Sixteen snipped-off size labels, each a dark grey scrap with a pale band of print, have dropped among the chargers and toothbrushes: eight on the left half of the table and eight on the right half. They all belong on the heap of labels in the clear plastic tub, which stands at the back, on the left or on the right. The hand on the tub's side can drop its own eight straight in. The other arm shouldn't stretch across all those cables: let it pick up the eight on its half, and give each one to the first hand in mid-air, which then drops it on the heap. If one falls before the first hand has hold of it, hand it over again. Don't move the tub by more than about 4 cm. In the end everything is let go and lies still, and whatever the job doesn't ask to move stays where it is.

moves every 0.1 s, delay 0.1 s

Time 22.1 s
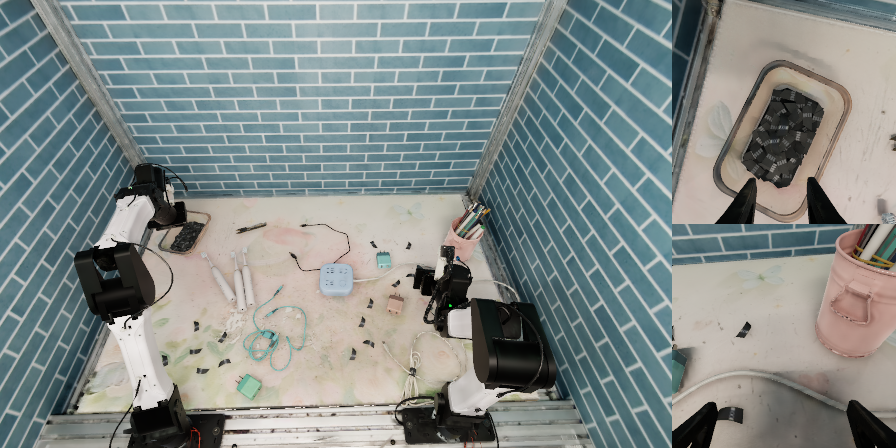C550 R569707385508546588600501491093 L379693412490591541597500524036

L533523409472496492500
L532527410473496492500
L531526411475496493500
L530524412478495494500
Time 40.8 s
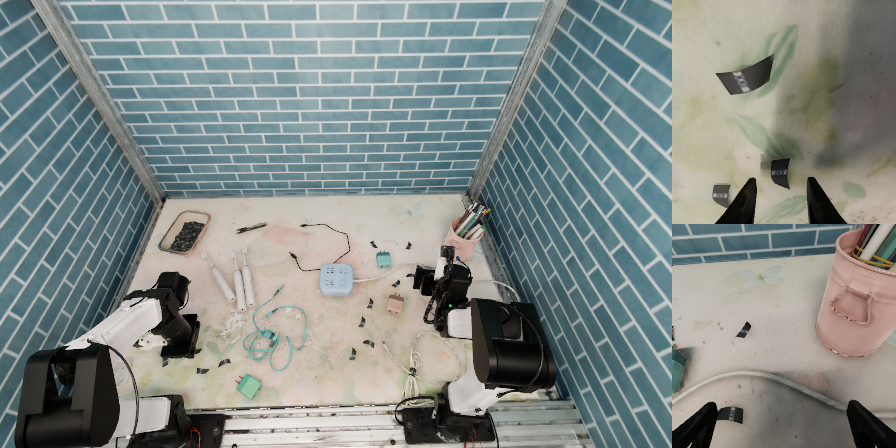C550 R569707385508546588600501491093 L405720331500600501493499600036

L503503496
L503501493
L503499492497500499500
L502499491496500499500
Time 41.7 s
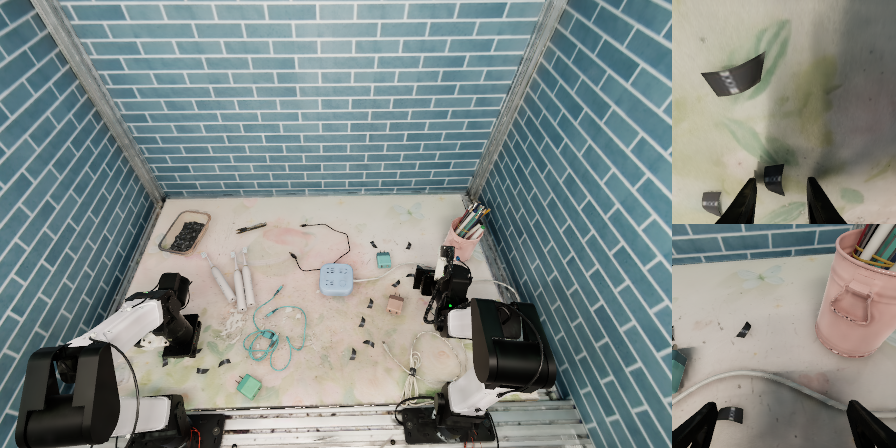C550 R569707385508546588600501491093 L405720331500600500493500600036

L501499497
hold
hold
hold
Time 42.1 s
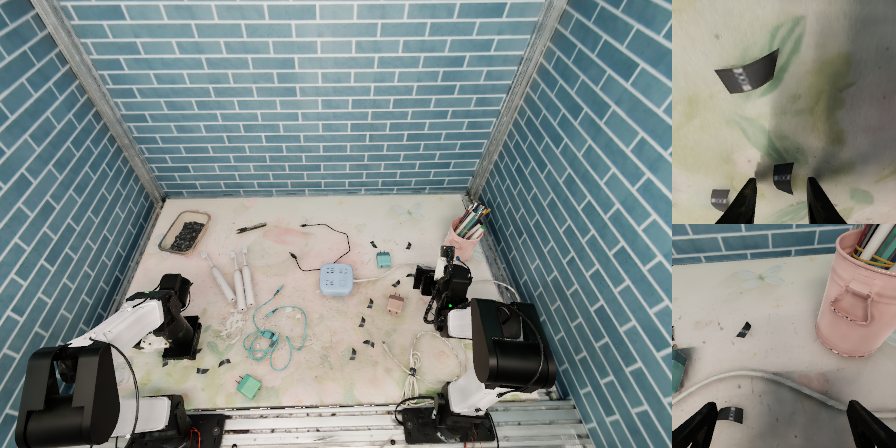C550 R569707385508546588600501491093 L405720330500600498493502600036

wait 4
L500503500499500500500
L500505498497500500500
L500507497496500500500
L500509495494500500500
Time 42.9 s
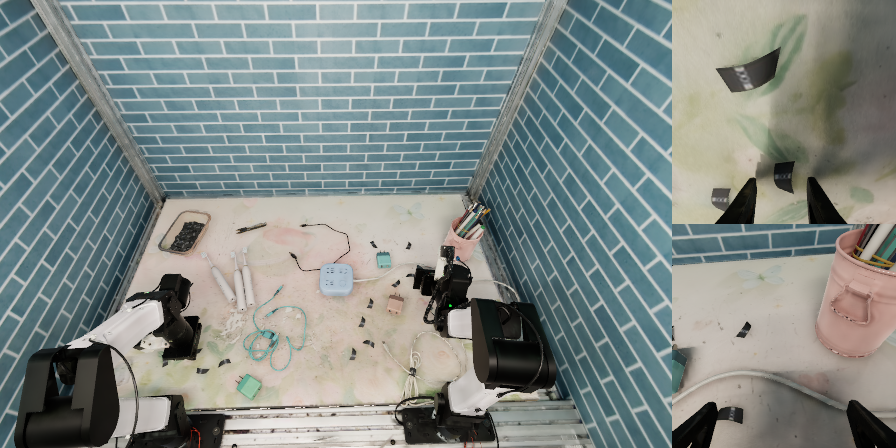C550 R569707385508546588600501491093 L405721329500600498493502600036

L500509495494500500500
L499509495494500500500
L499509495494500500464
L500509495495500500464
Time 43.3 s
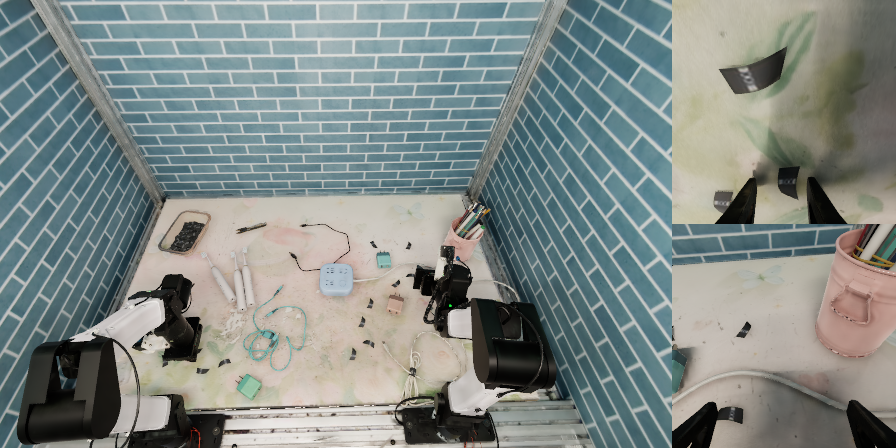C550 R569707385508546588600501491093 L405721330501600497493503600016

L500508491494500500485
L500508490494500500488
L500508490494500500488
L500508490494500500488
L500505492496500500490
L499502494498500500490
L499494497501500500490
L499487499503500500490
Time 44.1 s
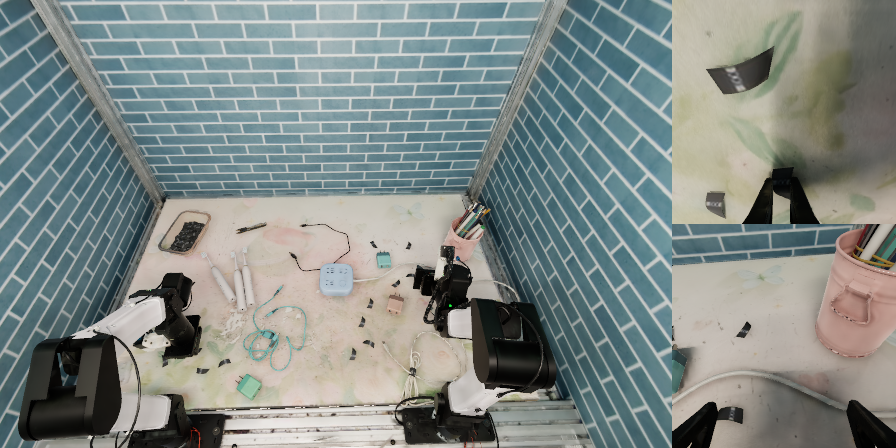C550 R569707385508546588600501491093 L405721330501600497493503600013

L497469506503502500490
L495456512502503500490
L489448534505514502490
L483448548508525503490
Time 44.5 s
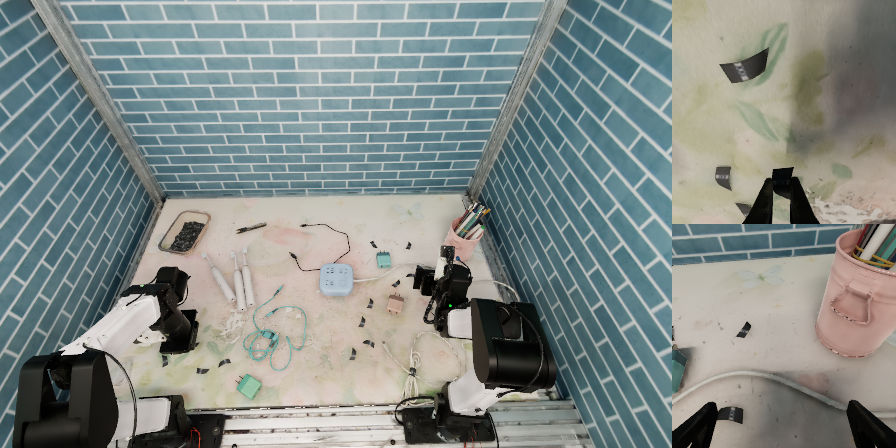C550 R569707385508546588600501491093 L405710335500600503496497600013

L477459558509537506490
L474469564510545510490
L472478570511550513490
L471481576513553516490
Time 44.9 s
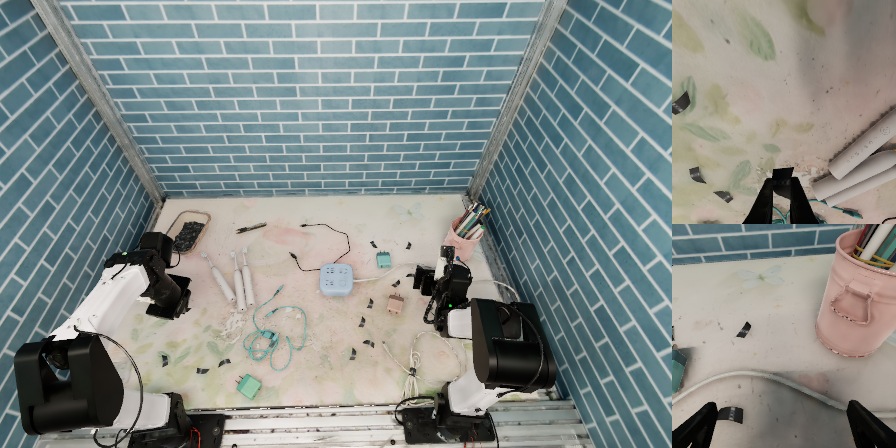C550 R569707385508546588600501491093 L399698353498599514531488594013

L468484583515552519490
L467485587516552521490
L466488590516550522490
L465489592516547523490
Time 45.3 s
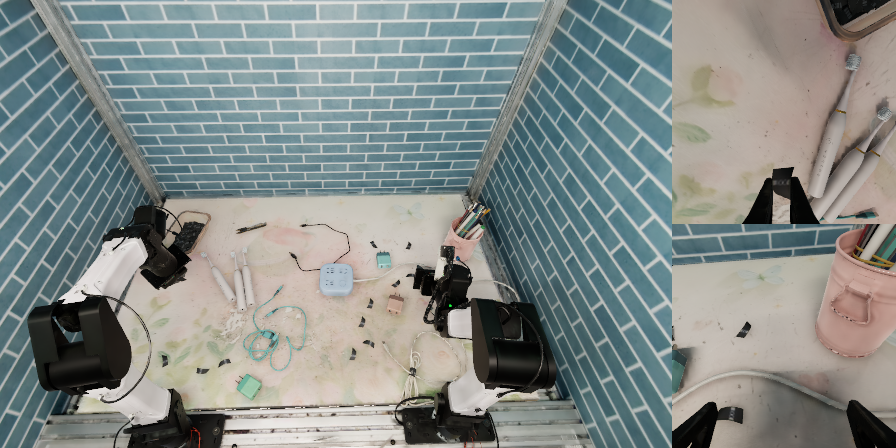C550 R569707385508546588600501491093 L391695376495596527573485567013

L465493594516542523490
L465497594515538523490
L466503592512529518490
L466508588510520514490
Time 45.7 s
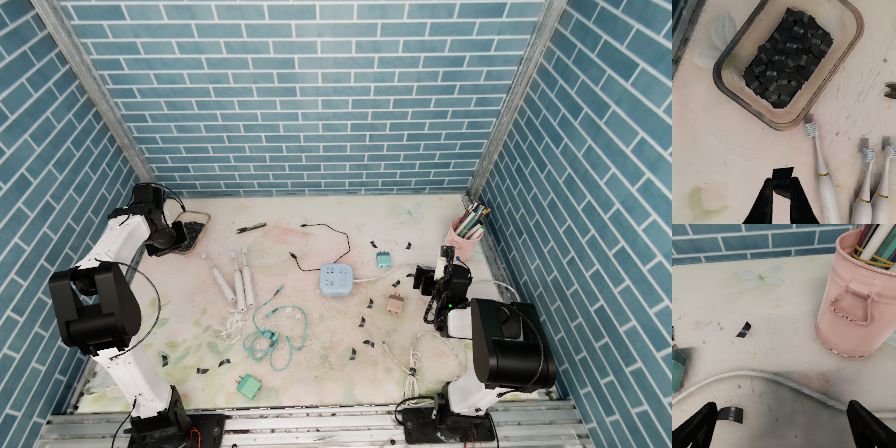C550 R569707385508546588600501491093 L382696402491591540594494534013

L471518572508512509490
L476526555506507506490
L484529532504504504490
L487527522504503503490
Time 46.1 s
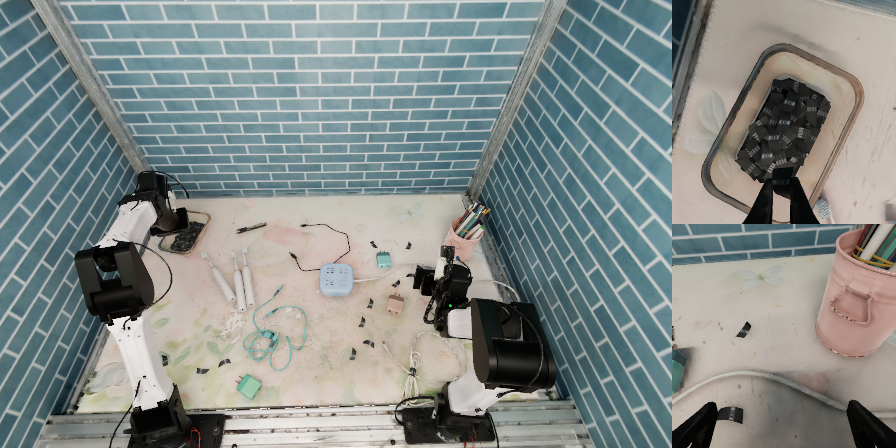C550 R569707385508546588600501491093 L377705418490590542597499526013

L490517516505502503490
L490512515505502502490
L490511513505501502490
L491510512504501502490
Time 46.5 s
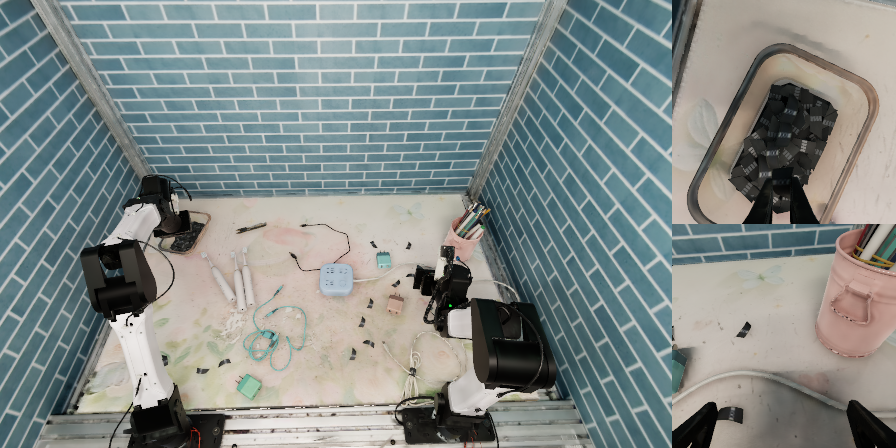C550 R569707385508546588600501491093 L376707420489589544597499525013

L491509510503501502490
L491508510503501502490
L491508510503501502490
L491508510503501501490
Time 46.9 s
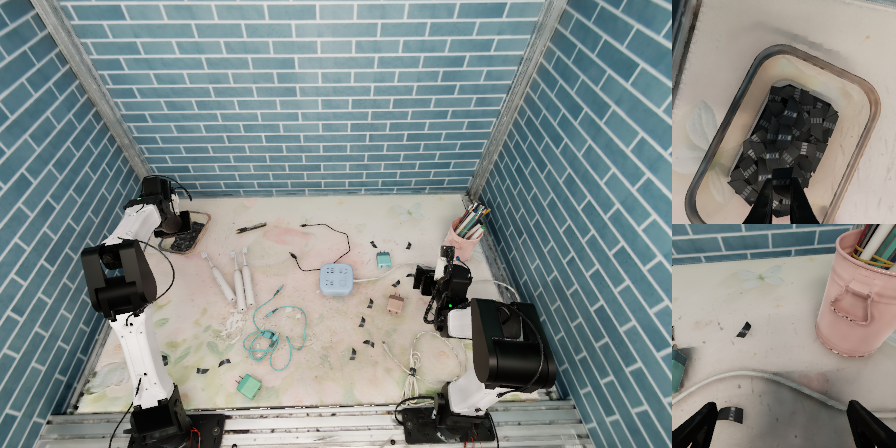C550 R569707385508546588600501491093 L376708420489589544597500524013

L492507508
L494503506
L497497505
L500495504
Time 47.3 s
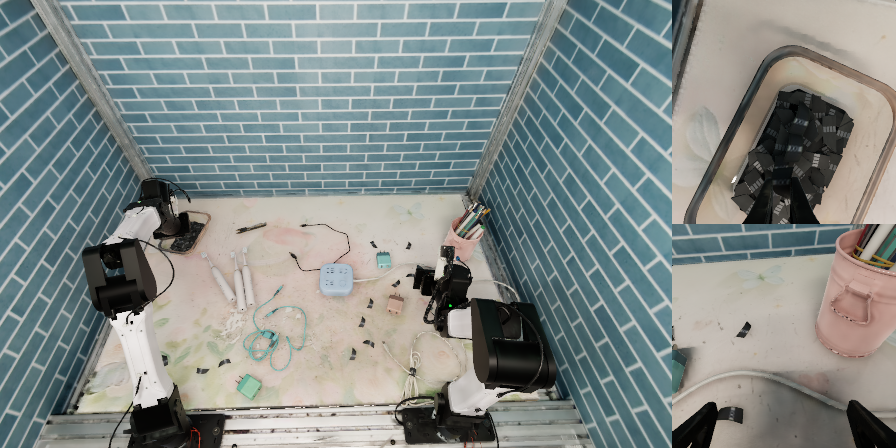C550 R569707385508546588600501491093 L373711421488589545597500524013

L501496503
L502496502
L502496502
L502496501
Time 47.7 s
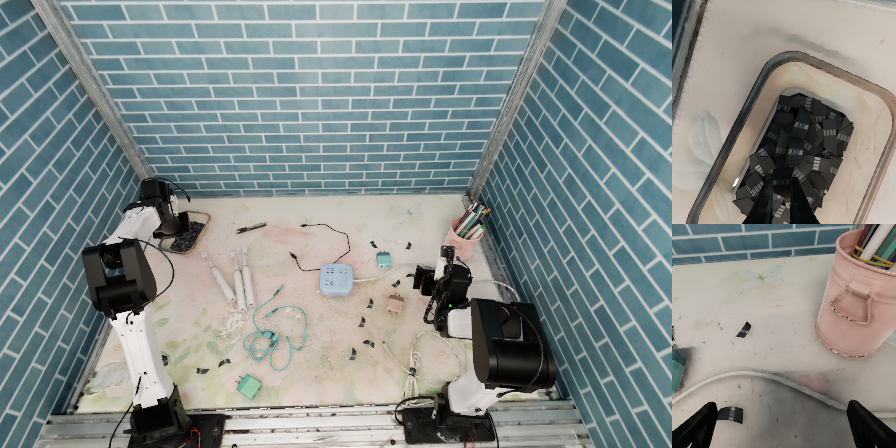C550 R569707385508546588600501491093 L373710422488588546597501524014

L502497501
hold
hold
L501495499500500500524
L500491499500499500524
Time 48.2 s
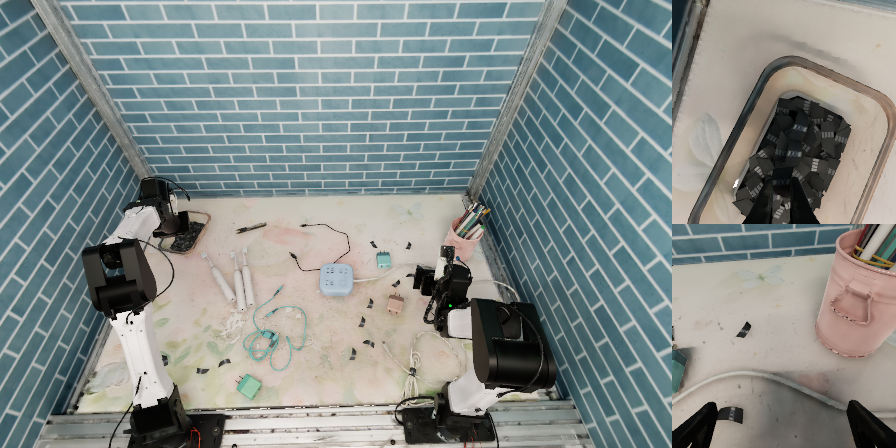C550 R569707385508546588600501491093 L373710422488588546597500524017

L501475491499499500519
L502460482
L506460454493498498500
L509458431489496496500
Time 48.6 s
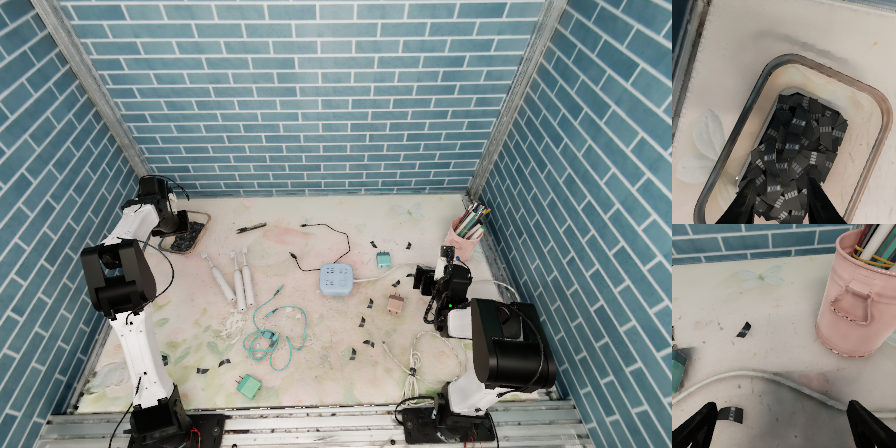C550 R569707385508546588600501491093 L374705419489589544597500524036

L512469412485495495500
L511484404482494493500
L511500401480493493500
L512508401478493493500
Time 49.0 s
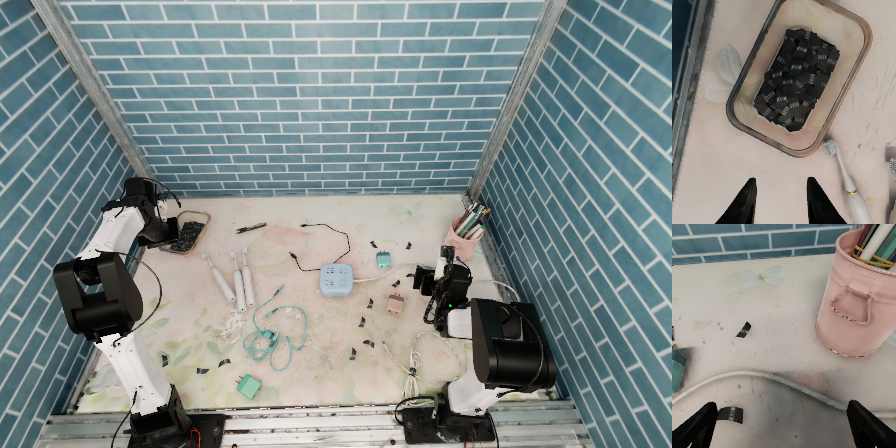C550 R569707385508546588600501491093 L378697394492595531596499527036

L513510401479493493500
L513508403481493494500
L513510403483493495500
L513512404484494496500
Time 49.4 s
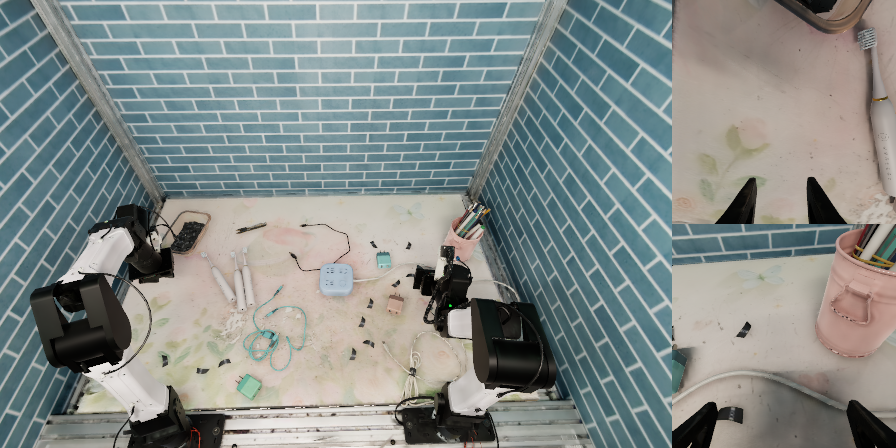C550 R569707385508546588600501491093 L382701365497599512595499533036

L513518406486495496500
L513521408488496497500
L511526418492498498500
L510528428495500499500
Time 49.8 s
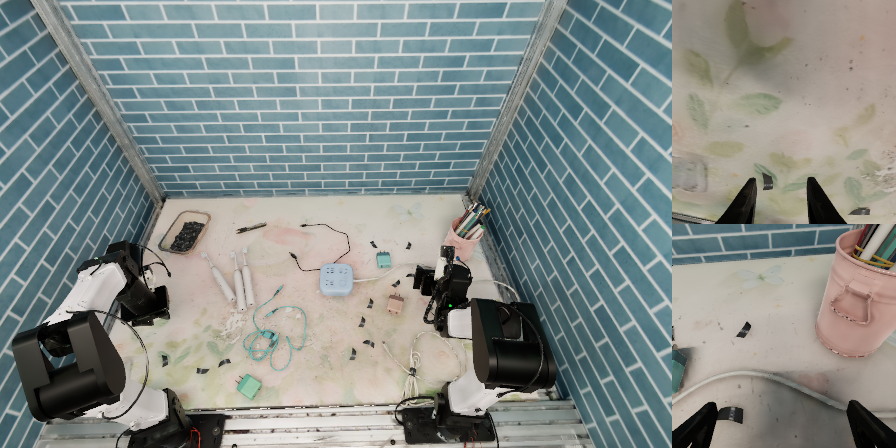C550 R569707385508546588600501491093 L386707337501600500592499538036

L506530451
L504531469
L502527486
L500523493
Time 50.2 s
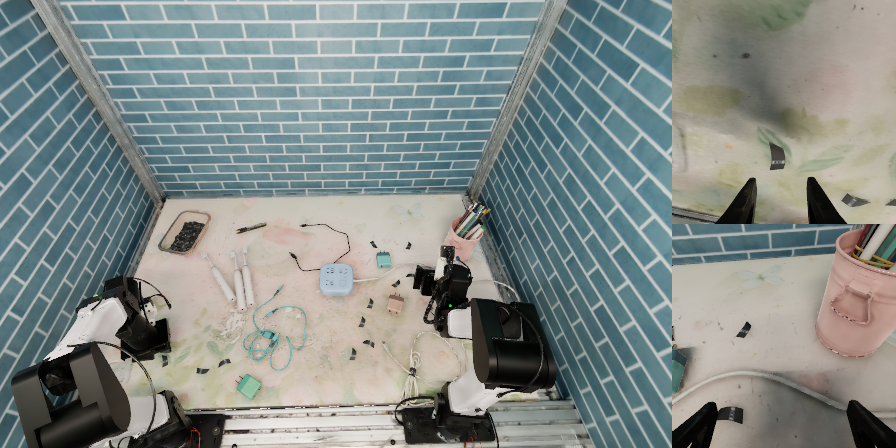C550 R569707385508546588600501491093 L388715326502600498592499538036

L499516496
L500513494
L502509491
L503507489497500500500
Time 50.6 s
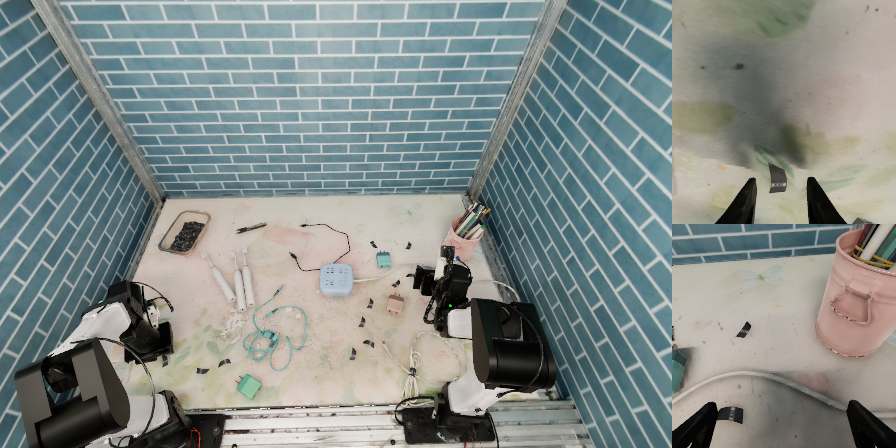C550 R569707385508546588600501491093 L387719327500600501593499537036

L503506488496500500500
L504506488496500499500
L504505487496500499500
L504505487495500499500
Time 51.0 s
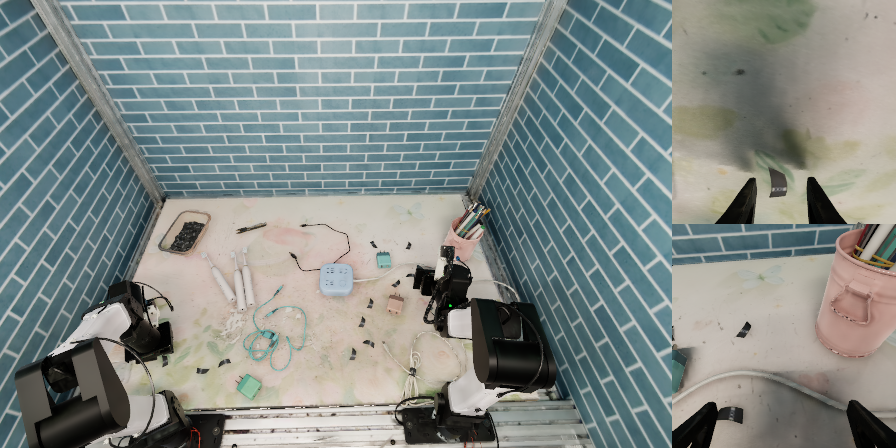C550 R569707385508546588600501491093 L387719327500600502593499537036

L503504488496500499500
L502502492497500500500
L501501494
L500500497
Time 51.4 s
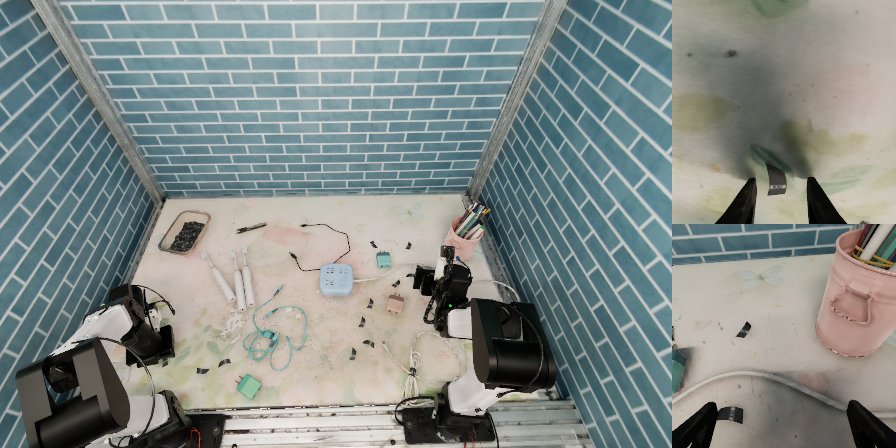C550 R569707385508546588600501491093 L388721325501600500593499537036

hold
hold
hold
hold
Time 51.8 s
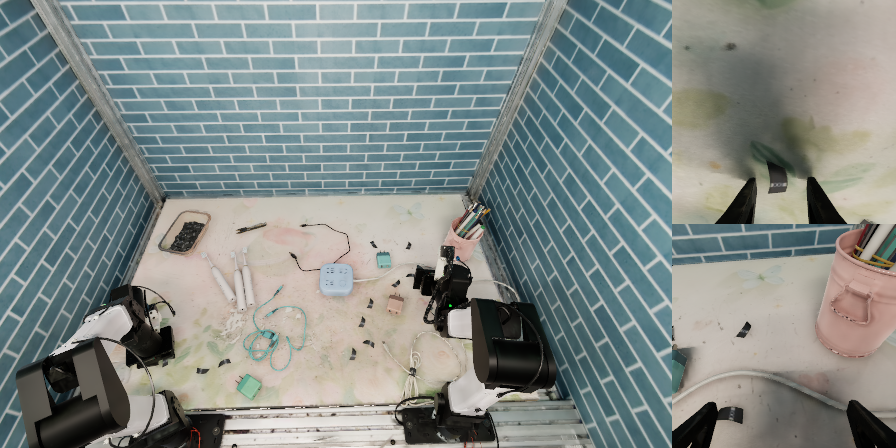C550 R569707385508546588600501491093 L388721324501600498593500537036

hold
L500501499499500499500
L501503498498500499500
L502505497497500498500
L502507496495500498500
L503509495494500497500
L503509494494500497500
L503507496496500497464
L503507496496500498464
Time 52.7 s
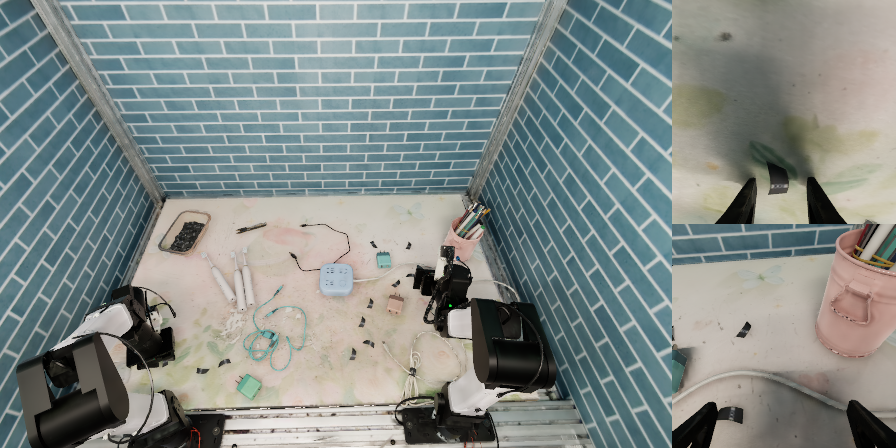C550 R569707385508546588600501491093 L388721324502600495593500537016

L503508495496500497485
L503508496496500497488
L504508496496500497488
L504507496497500497488
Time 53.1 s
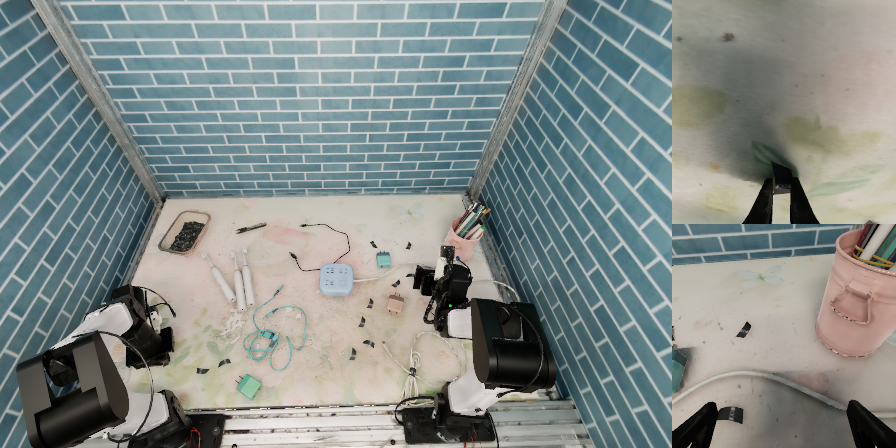C550 R569707385508546588600501491093 L388721324502600495593500537013

L503504497499500499490
L502502500501500500490
L501494502503500500490
L500487504504500501490
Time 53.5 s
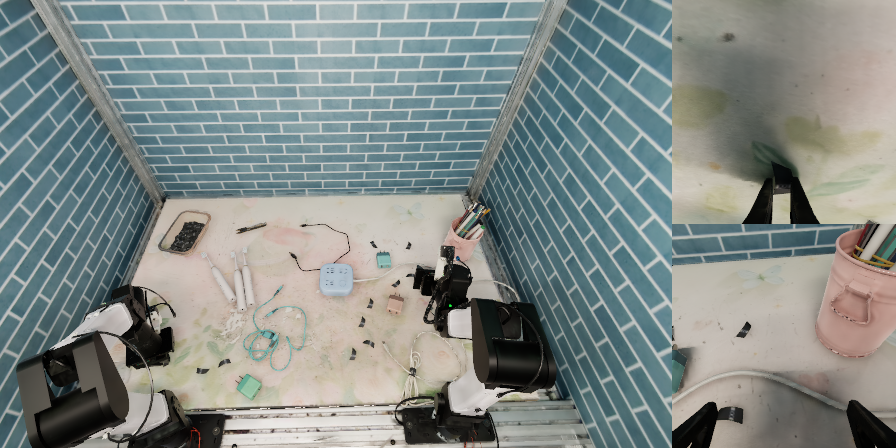C550 R569707385508546588600501491093 L388721324501600496593500537014

L499468511504500501490
L497452518504500501490
L493444542508501502490
L492445558511502502490
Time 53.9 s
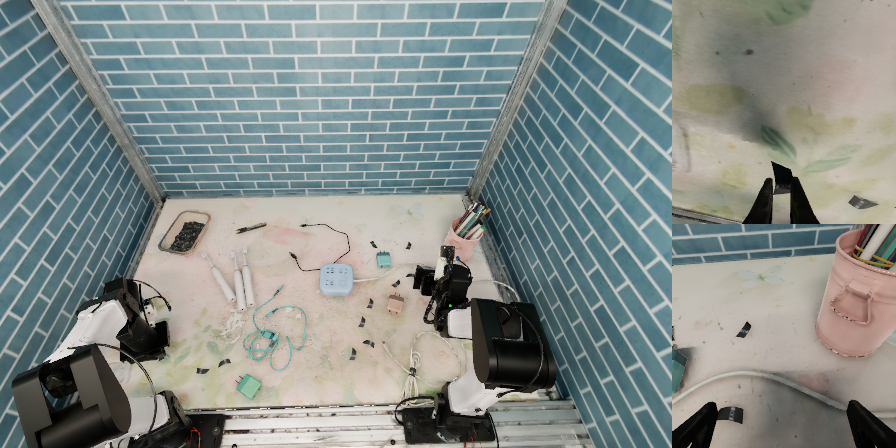C550 R569707385508546588600501491093 L386709329498600502593501537014

L493457570513503502490
L492469577514503502490
L491478583517503503490
L490481591520503503490
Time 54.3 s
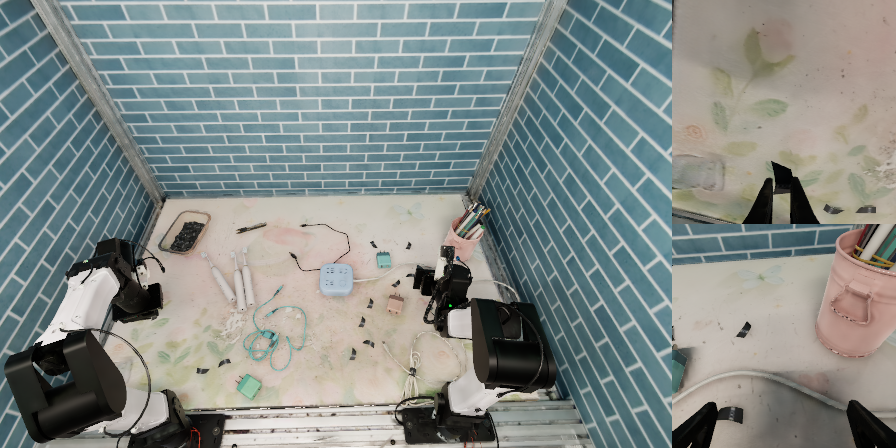C550 R569707385508546588600501491093 L382698350494599514595501532014

L488484597522503504490
L487485602523503504490
L487490604522503504490
L487493606522503504490
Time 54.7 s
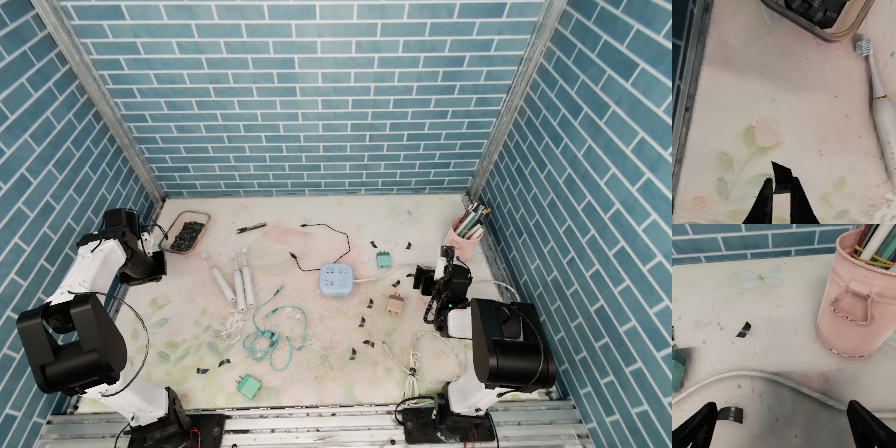C550 R569707385508546588600501491093 L377695377489595530596502529014

L487500604518502503490
L488505601515501503490
L491516586512501501490
L494525569509500501490
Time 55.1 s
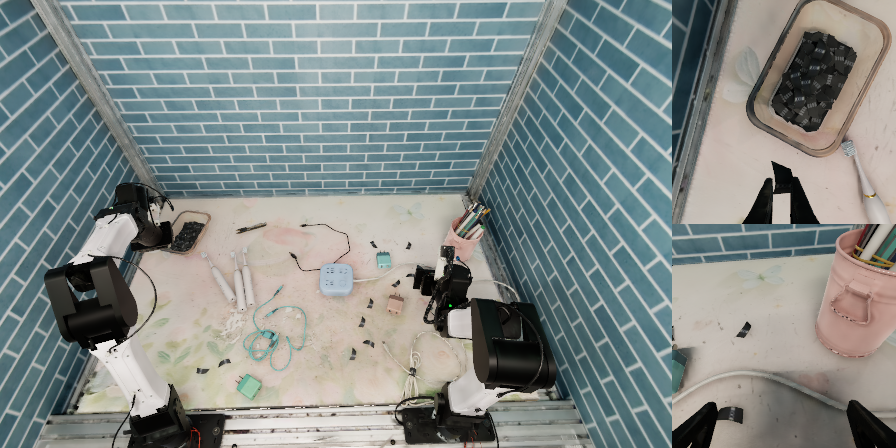C550 R569707385508546588600501491093 L372698405487590542596502526014

L497529543506500500490
L500528528505499500490
L501518519506499500490
L502512517506500500490
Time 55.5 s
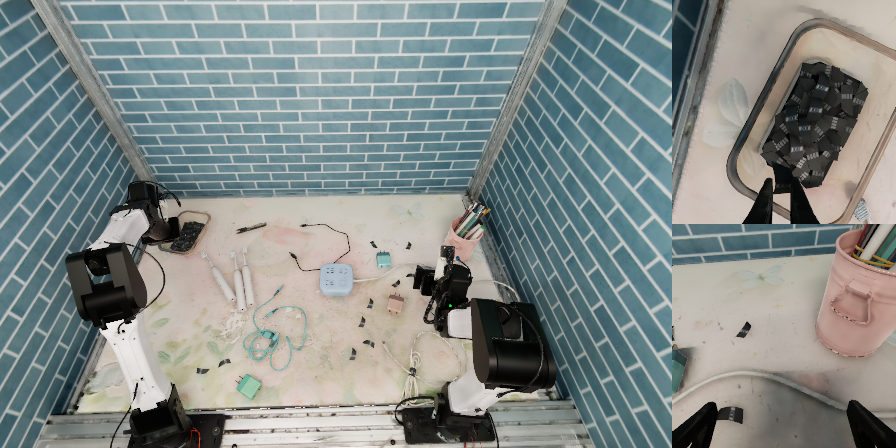C550 R569707385508546588600501491093 L370707412487590543596501526014

L502510515505500500490
L503508514504500500490
L503509512503500499490
L504510510
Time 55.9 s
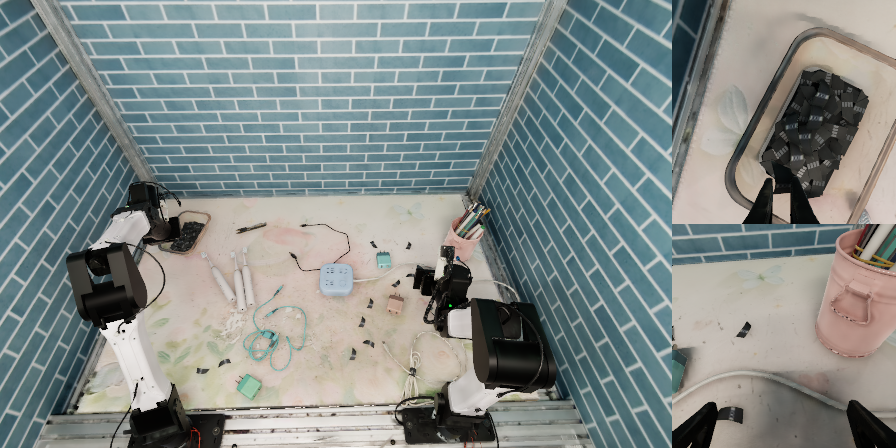C550 R569707385508546588600501491093 L370707413487589544596501527014

L504510510
L504510510
L504509509
L503504506
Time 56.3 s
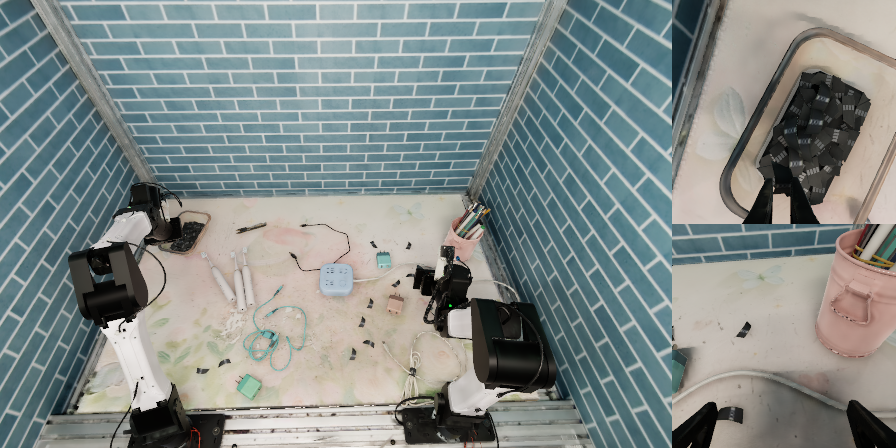C550 R569707385508546588600501491093 L370710415487589545596501527014

L501498504
L499496503
L499496501
L500497501
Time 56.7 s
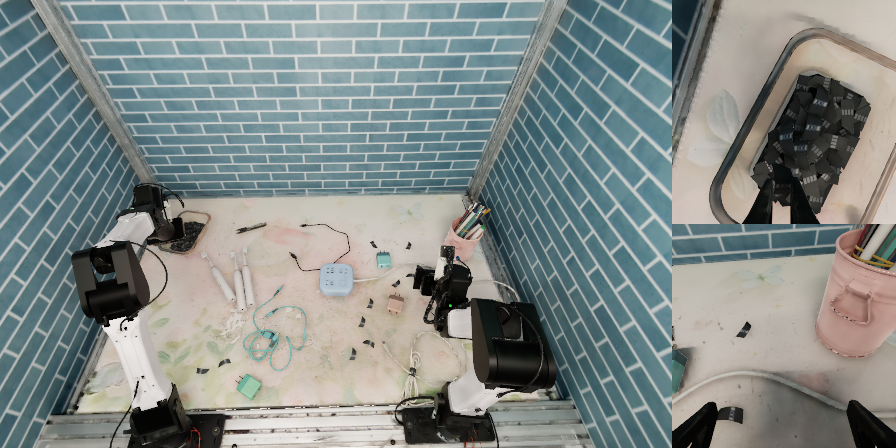C550 R569707385508546588600501491093 L371710416487588545596501527014

L500497500
L500497500
L500497500
L500497500
L500497501
L500498500
L499497500
L499498500
L499498500
L499493500500500500524
L499488500500500500524
L503473491500498499519
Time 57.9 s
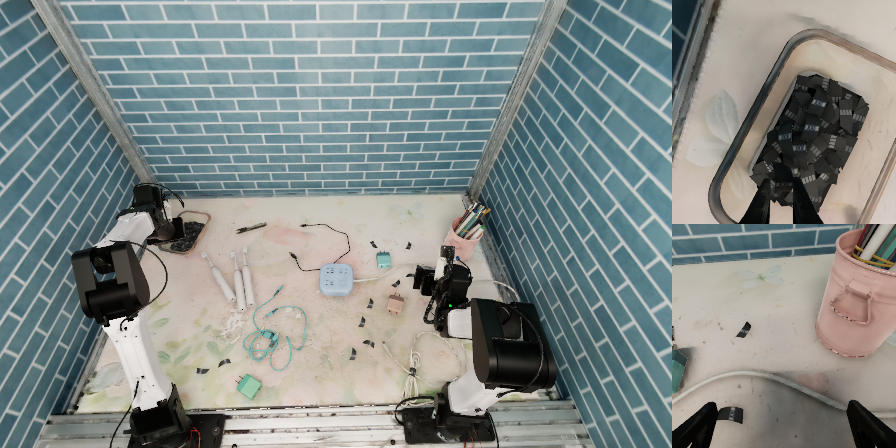C550 R569707385508546588600501491093 L371709416487588546596500527027

L508461481499496498500
L518461453495485491500
L527462432493475486500
L535478414488466482500
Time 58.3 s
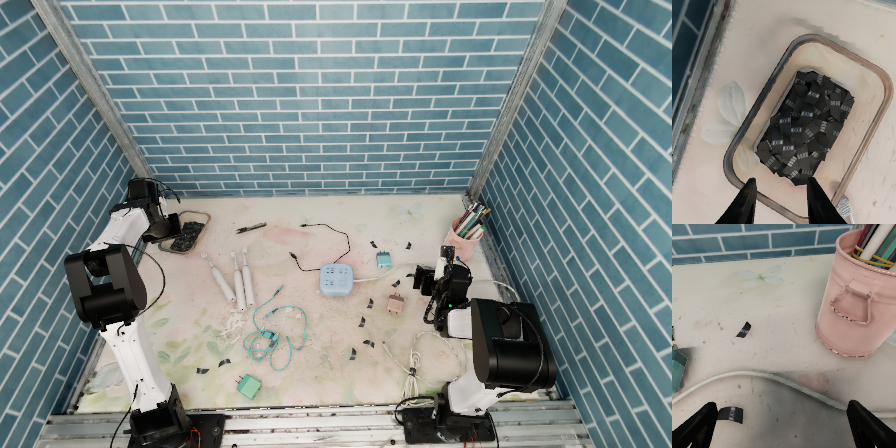C550 R569707385508546588600501491093 L374699407488589543593495536036

L538494407485460479500
L537507405482456480500
L536513403481454481500
L536513403481454484500
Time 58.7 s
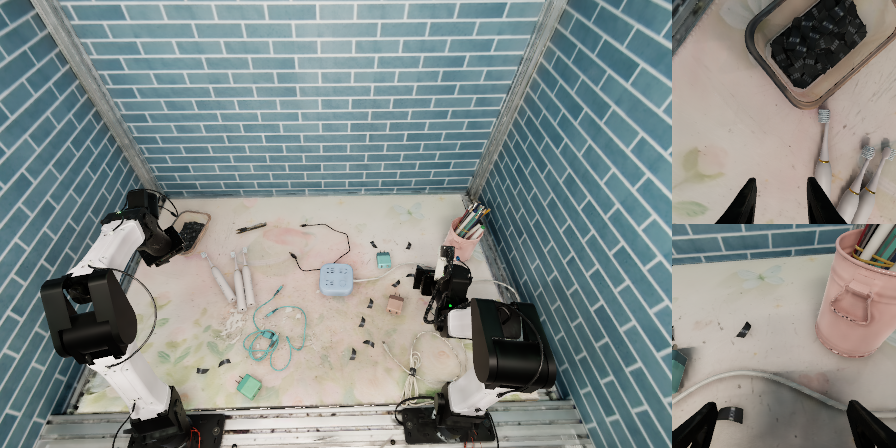C550 R569707385508546588600501491093 L385696384493595530574485565036

L535513404482455487500
L534515404482457490500
L533517404483459492500
L533522404484465494500
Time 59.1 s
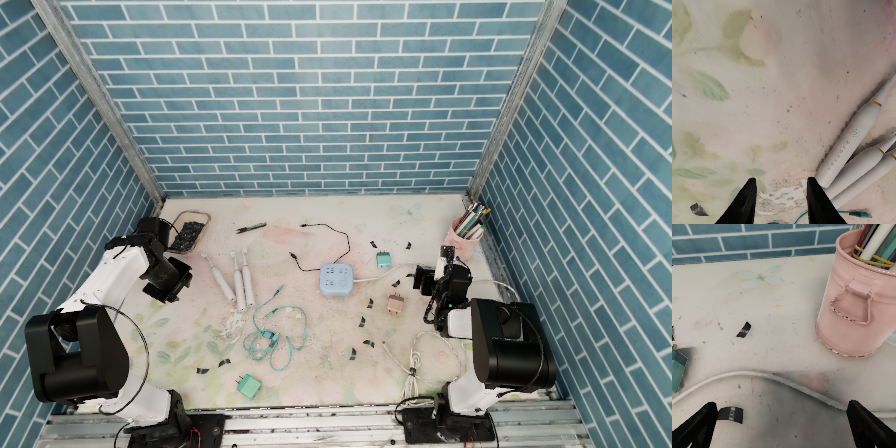C550 R569707385508546588600501491093 L398699357498599513540489591036

L533525405486470496500
L530529413489479498500
L526532421491485499500
L516534441493490500500
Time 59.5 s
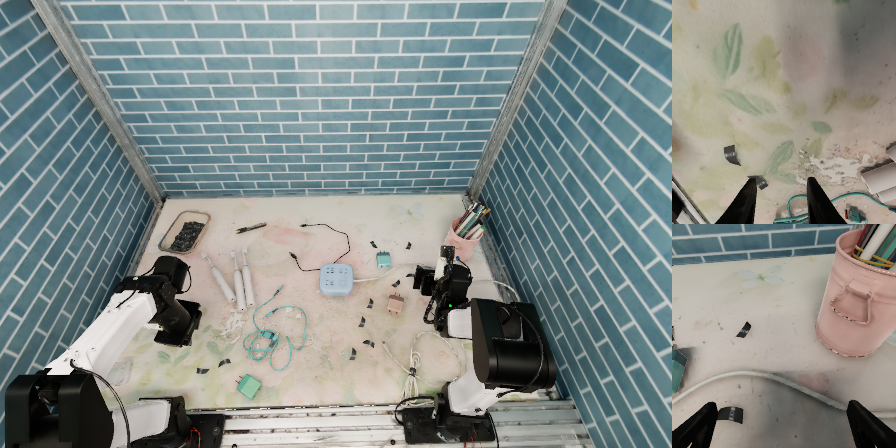C550 R569707385508546588600501491093 L409706331501600504518495598036

L509536458494492501500
L502531477495494502500
L500527487497496502500
L498518493498497502500
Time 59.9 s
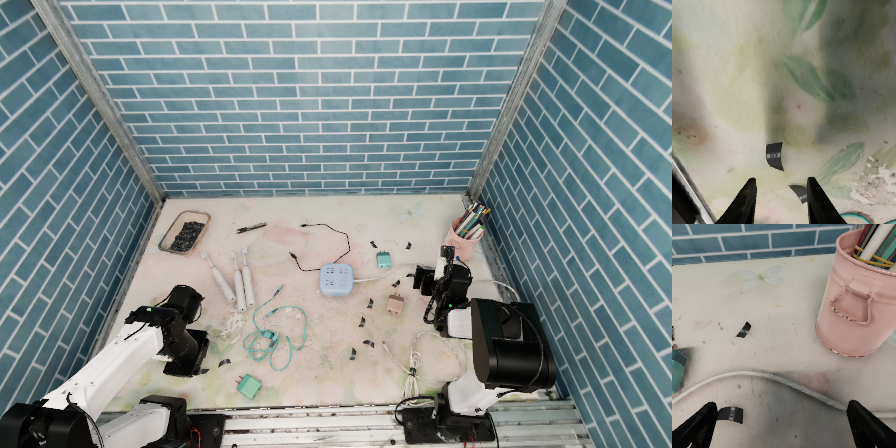C550 R569707385508546588600501491093 L413716320502600501512499599036

L497515492497499502500
L497510491497499502500
L497509489496500502500
L496507487495500502500
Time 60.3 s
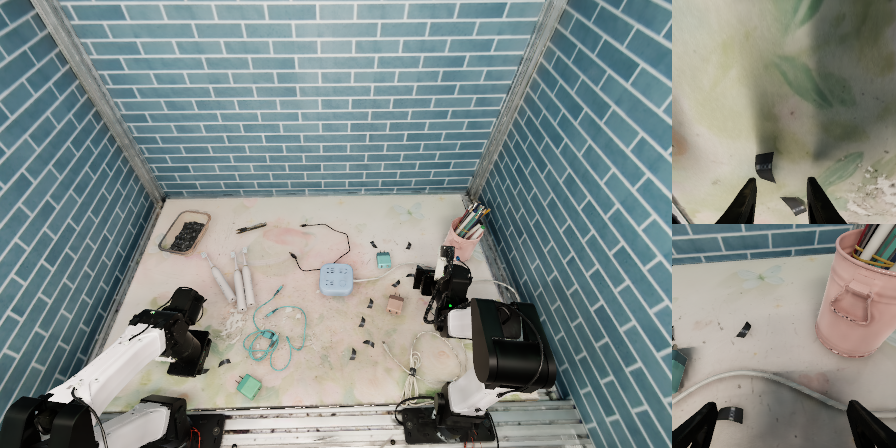C550 R569707385508546588600501491093 L414718321502600504510496599036

L496507486495500502500
L496507485494500502500
L496507485494500502500
L496505487495500502500
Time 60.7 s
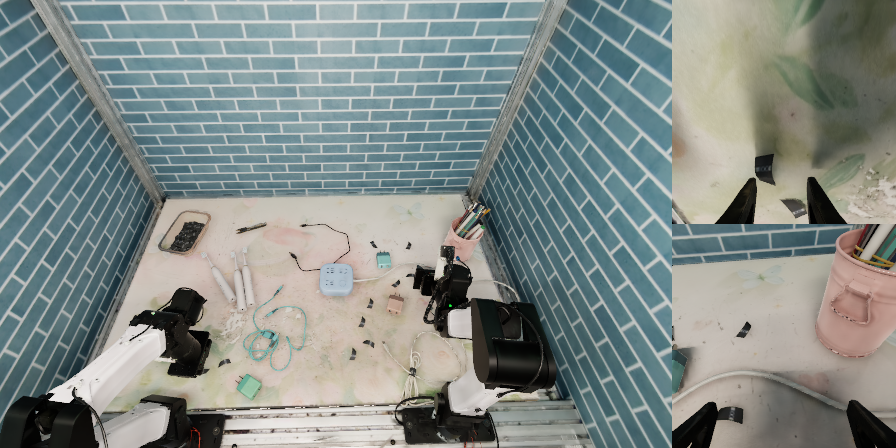C550 R569707385508546588600501491093 L414719320502600503510497599036

L497503490496500502500
L497502494497500502500
L498501496
L498500498
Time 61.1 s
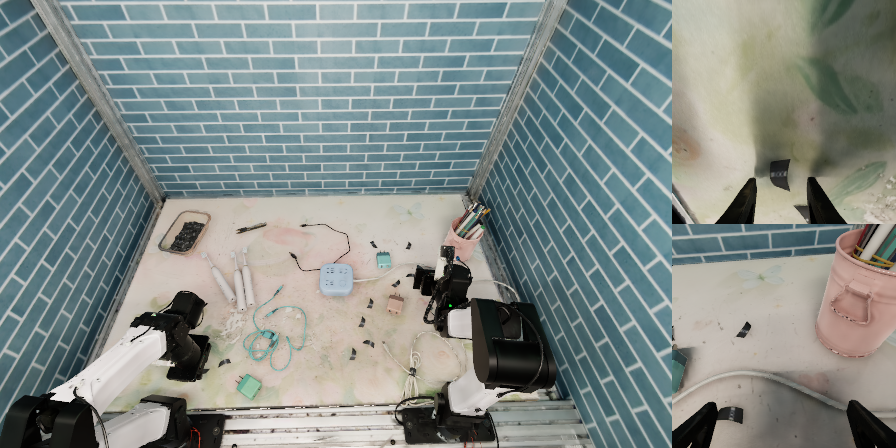C550 R569707385508546588600501491093 L413720318501600500510500600036

hold
hold
hold
hold
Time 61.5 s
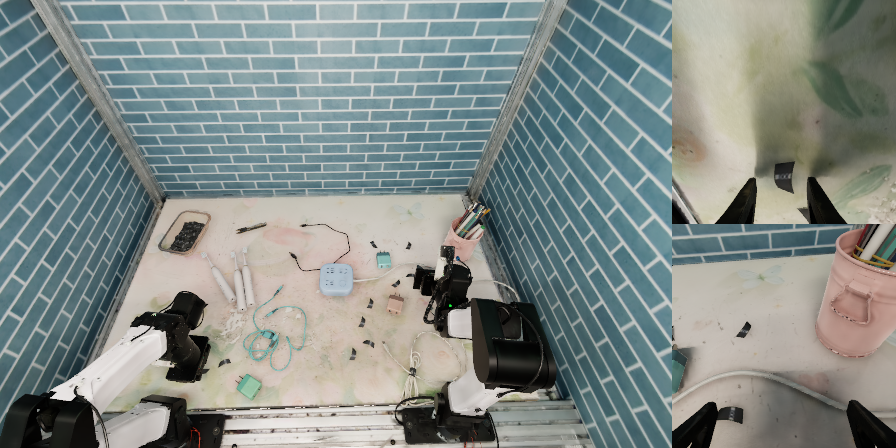C550 R569707385508546588600501491093 L413720317500600499510501600036

hold
L500502499499500500500
L500504497497500500500
L500506495495500500500
L499507494494500501500
L499507494494500501500
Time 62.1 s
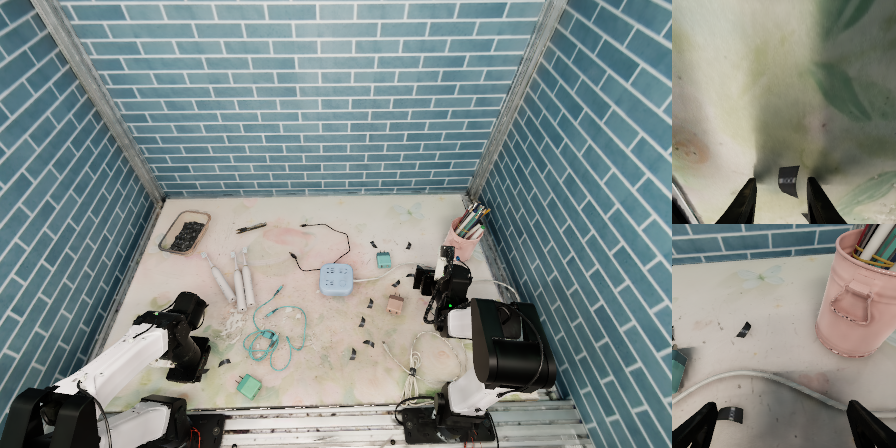C550 R569707385508546588600501491093 L413721316499600494510506599036

L500507494494500501500
L500506494495500500464
L500505496496500500464
L499505492495500500485
